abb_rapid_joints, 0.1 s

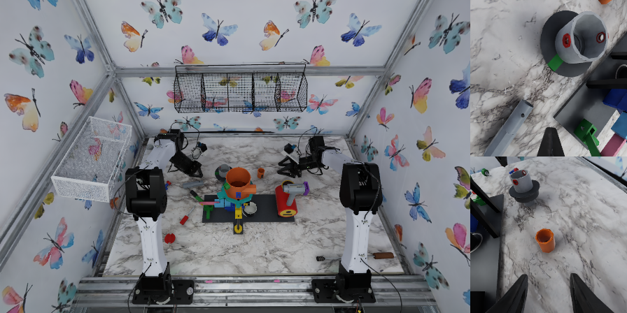R joints 2 131 96 -37 -57 -59, 474 -149 75, 15 85 -51, 96 -26 -14, 50. L joints -1 125 106 -69 31 36, 426 212 93, 2 -51 -86, -63 -68 39, 0. Camera -114 60 881, 63 0 -77, -1 -100 0
T_ROB_R: MoveAbsJ [2.1,130.8,96.3,-36.8,-56.6,-58.8], vmax, fine, tool0;
T_ROB_R: g_MoveTo 49.5;
T_ROB_L: MoveAbsJ [-1.2,125.2,106.0,-68.6,31.2,36.2], vmax, fine, tool0;
T_ROB_L: g_MoveTo 0.0;

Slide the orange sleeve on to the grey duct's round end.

T_ROB_R: MoveAbsJ [4.3,140.3,107.2,-48.6,-62.8,-72.9], vmax, fine, tool0;
T_ROB_R: g_MoveTo 50.0;
T_ROB_L: MoveAbsJ [2.6,124.9,102.7,-62.4,30.4,56.1], vmax, fine, tool0;
